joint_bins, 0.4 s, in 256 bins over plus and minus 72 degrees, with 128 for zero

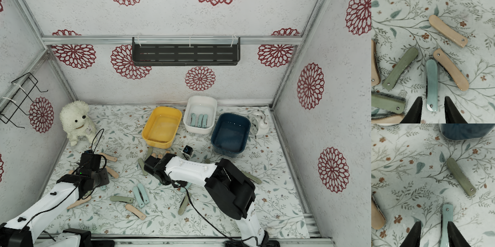R joints 55 116 82 -61 38 89, 292 -59 71, 52 -37 -77, -54 -84 3, 37. L joints -8 66 31 -26 -16 -22, 266 308 69, 51 17 -84, 31 -95 -1, 28. Camera -130 -62 893, 64 0 -77, 0 -100 0

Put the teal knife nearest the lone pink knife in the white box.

134 129 127 125 128 136 101 128 128 128 128 128 128 72
